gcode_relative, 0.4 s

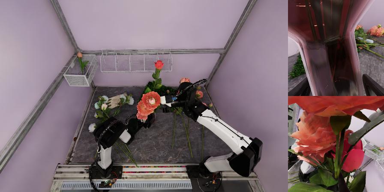R 234 30 394, -10 99 -5, 88 11 46, 3. L 356 30 100, 77 -63 -10, -64 -76 -15, 86. Camera -121 60 878, 65 0 -76, 0 -100 -1

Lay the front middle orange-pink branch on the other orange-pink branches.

T1 G91 G1 X-5.4 Y-20.0 Z11.2 A2.9 B0.2 C1.9 S0.0
T2 G91 G1 X-0.3 Y0.1 Z0.1 A0.0 B0.0 C0.0 S45.0
